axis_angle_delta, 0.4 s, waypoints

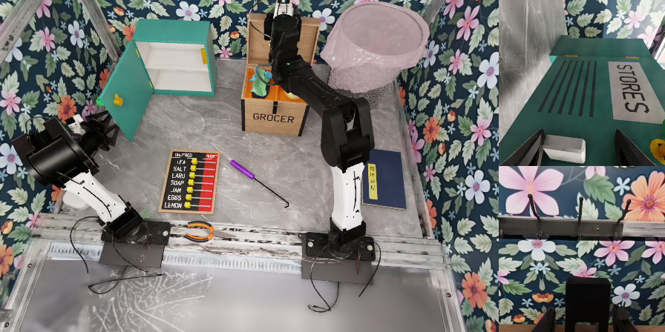R 594 -96 342, 100 -6 6, -6 -100 5, 47. L 329 429 118, 93 -35 -15, 13 -7 99, 62. Camera -197 -49 878, 46 3 -89, 7 -100 0

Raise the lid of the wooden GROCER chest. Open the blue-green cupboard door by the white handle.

right position: -0.6 -0.1 3.0; rotation: 0.43 -0.90 0.00 4.5; gripper: 4.8
left position: -0.4 0.2 -0.9; rotation: -0.69 0.70 0.16 3.0; gripper: 6.2
